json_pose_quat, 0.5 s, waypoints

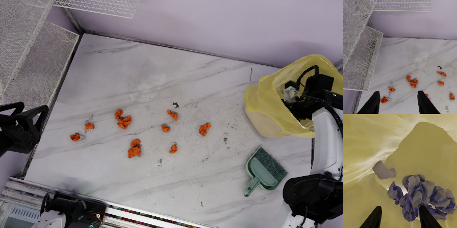R 506 -332 64, 12 25 -96, -9 -96 -26, 51. L 279 321 389, 80 5 -59, 6 -100 -1, 47. Camera 234 1 770, 25 6 -97, 22 -98 0
{"right": {"position": [0.506, -0.332, 0.064], "rotation": [0.128, -0.989, 0.051, -0.056], "gripper": 0.051}, "left": {"position": [0.279, 0.321, 0.389], "rotation": [0.016, -0.893, -0.023, -0.450], "gripper": 0.047}}

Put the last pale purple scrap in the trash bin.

{"right": {"position": [0.521, -0.356, 0.245], "rotation": [-0.016, -0.966, 0.044, -0.255], "gripper": 0.052}, "left": {"rotation": [0.016, -0.892, -0.024, -0.450]}}
